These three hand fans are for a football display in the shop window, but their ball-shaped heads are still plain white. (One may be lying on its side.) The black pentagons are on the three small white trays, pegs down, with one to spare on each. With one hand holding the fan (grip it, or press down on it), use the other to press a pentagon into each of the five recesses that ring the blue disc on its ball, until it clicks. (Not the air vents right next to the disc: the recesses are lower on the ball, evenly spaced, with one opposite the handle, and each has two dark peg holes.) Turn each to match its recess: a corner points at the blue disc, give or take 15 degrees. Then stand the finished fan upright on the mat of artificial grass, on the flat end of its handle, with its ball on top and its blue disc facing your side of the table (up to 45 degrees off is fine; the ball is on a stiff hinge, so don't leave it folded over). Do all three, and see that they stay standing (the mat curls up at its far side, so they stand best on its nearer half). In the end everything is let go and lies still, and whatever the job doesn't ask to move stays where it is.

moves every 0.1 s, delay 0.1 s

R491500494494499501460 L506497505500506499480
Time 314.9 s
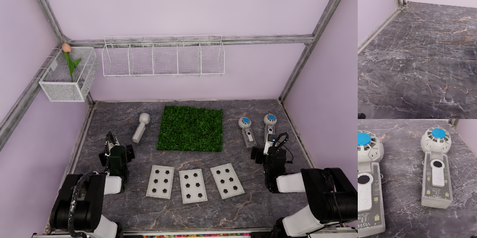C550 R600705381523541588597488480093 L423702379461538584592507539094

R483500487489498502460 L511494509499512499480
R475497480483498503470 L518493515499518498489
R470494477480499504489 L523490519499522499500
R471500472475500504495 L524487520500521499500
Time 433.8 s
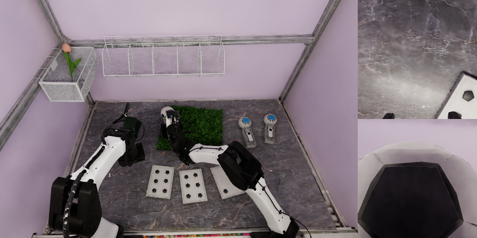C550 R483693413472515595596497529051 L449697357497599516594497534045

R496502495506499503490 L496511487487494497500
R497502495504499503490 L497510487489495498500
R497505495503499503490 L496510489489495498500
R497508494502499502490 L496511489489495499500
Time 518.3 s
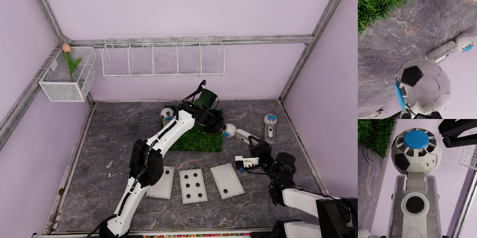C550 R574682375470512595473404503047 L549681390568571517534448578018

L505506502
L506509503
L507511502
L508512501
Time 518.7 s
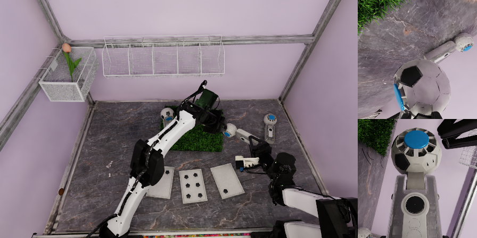C550 R575682375471512595473404504047 L550681391568571518533448578018

L509511500
L508509500
R498498500 L506509500
R497498500 L505509499
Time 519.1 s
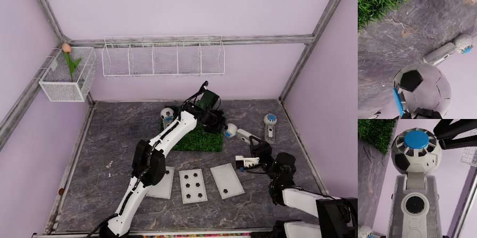C550 R575682375472512595473404504047 L551682391568570519533447578018

R497498499 L504508498
R497498500 L504508498
R497498499 L501506499
R497498500 L497504500
R497498500 L496502499
R497498500 L494501497
R497498500 L495502497
R497498500 L494501497
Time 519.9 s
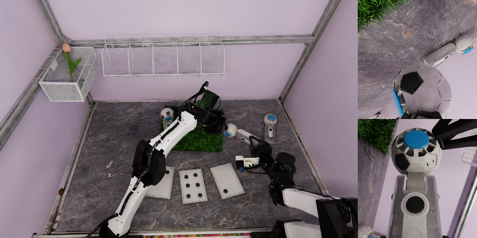C550 R575682375471513595473404505047 L551684391568571518533448579018

R499495500 L494495498
R499495500 L494494498
R499494500 L495494498
R499495500 L495494498
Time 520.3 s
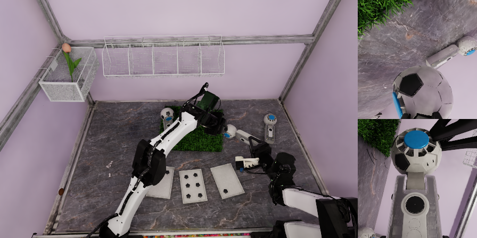C550 R575683375471514595472404506047 L551685391568571518533448579018

R499495500 L495494498
R500495501 L495494499
R501495501 L497494499
R501496501 L498495498
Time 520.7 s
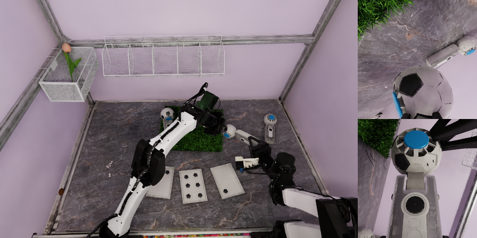C550 R574682375470513594473404504047 L551684391568571518534448578018

R501497501 L499497498
R501498501 L499499498
hold
hold
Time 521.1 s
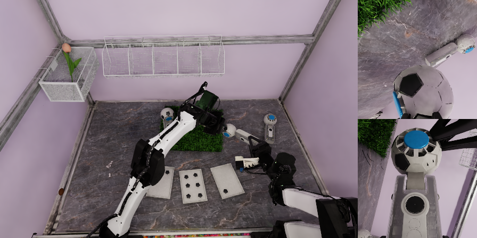C550 R574682375469512594473404503047 L551683391569571518534448578018

R502500501
R502500501
R502500501
R502500501
R502500501
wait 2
L499500499499499500527
L498499499499499500527
L494493499500499500516
L491486501
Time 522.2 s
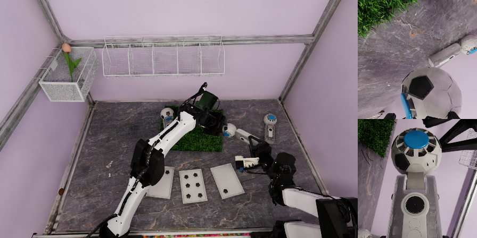C550 R574681375470512595473404503047 L550684390568572516535450579043

L485478499
R501502500 L480471499
R502503500 L474466495502500500500
R502503500 L470463492501501502500
